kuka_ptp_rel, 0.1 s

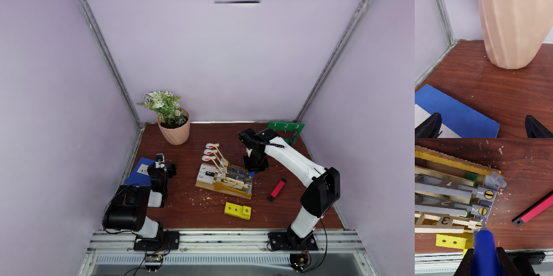R joints 33 101 94 -85 2 30, 268 -142 164, -1 -4 -100, 3 -100 4, 23. L joints -3 87 13 58 -14 1, 358 325 95, 94 19 -28, 17 -98 -8, 86. Camera -123 67 884, 64 1 -77, 0 -100 -1

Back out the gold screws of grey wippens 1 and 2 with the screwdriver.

R: PTP_REL {A1 -0.41, A2 -0.17, A3 -0.49, A4 0.36, A5 -0.46, A6 10.79}
R: GRIP(11.7)
